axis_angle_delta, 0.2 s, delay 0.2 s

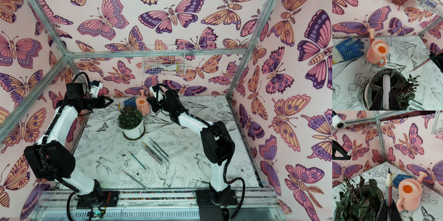R 465 48 269, 56 81 -16, 80 -58 -13, 6. L 445 260 284, 62 -60 -51, -39 -80 46, 8. Camera -119 -64 864, 64 1 -77, -1 -100 -2

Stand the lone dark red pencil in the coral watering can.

right position: 5.5 1.2 1.0; rotation: 0.26 -0.90 -0.36 9.1; gripper: 0.0
left position: 1.5 2.7 -4.6; rotation: 0.51 0.83 -0.21 10.8; gripper: 0.0
